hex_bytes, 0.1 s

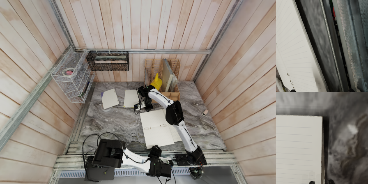R 90 844 488, 3 99 -11, -19 12 97, 16. L 131 847 173, 28 69 67, -23 73 -65, 55. Camera 884, 1 77 63, 100 -1 0

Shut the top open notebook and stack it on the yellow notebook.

800800800800800800D528027FC7FC800800800684
